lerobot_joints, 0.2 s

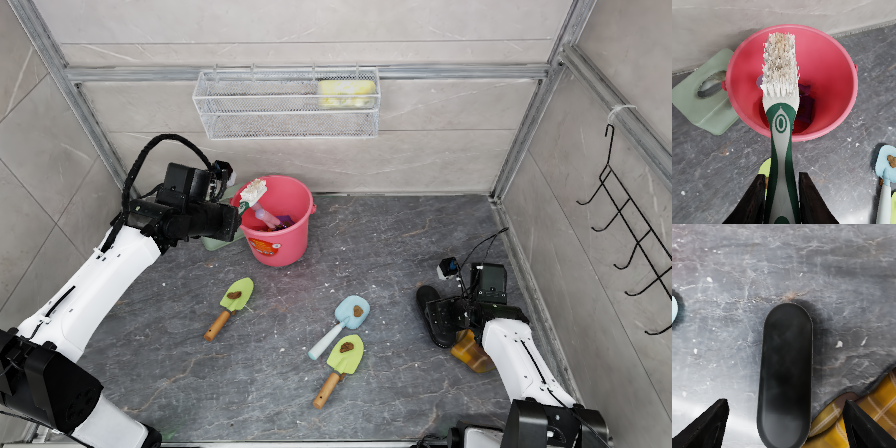R joints -8 69 37 -27 -13 -20, 294 -312 92, 54 15 -83, 25 -97 0, 77. L joints -19 92 91 -47 0 -2, 416 161 268, 64 -23 -73, -30 -95 3, 23. Camera -129 -64 888, 65 0 -76, -1 -100 -1
{"right_j1.pos": -7.8, "right_j2.pos": 68.7, "right_j3.pos": 37.3, "right_j4.pos": -26.6, "right_j5.pos": -13.0, "right_j6.pos": -19.7, "right_grip.pos": 86, "left_j1.pos": -18.6, "left_j2.pos": 91.8, "left_j3.pos": 91.2, "left_j4.pos": -46.8, "left_j5.pos": -0.2, "left_j6.pos": -2.0, "left_grip.pos": 25}

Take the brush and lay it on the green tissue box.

{"right_j1.pos": -7.8, "right_j2.pos": 68.7, "right_j3.pos": 37.3, "right_j4.pos": -26.6, "right_j5.pos": -13.0, "right_j6.pos": -19.7, "right_grip.pos": 87, "left_j1.pos": -12.2, "left_j2.pos": 89.6, "left_j3.pos": 92.3, "left_j4.pos": -49.4, "left_j5.pos": 5.9, "left_j6.pos": 4.1, "left_grip.pos": 0}
